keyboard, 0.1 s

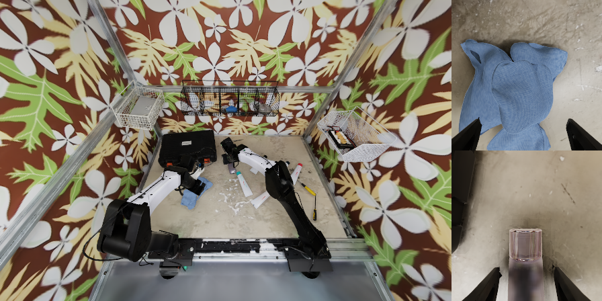R 22 772 542, -14 88 45, 95 0 31, 57. L -168 721 325, 12 97 21, 89 -1 -46, 93. Camera 797, 0 78 63, 100 0 0

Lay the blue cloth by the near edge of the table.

R> x1 L> f3 s1
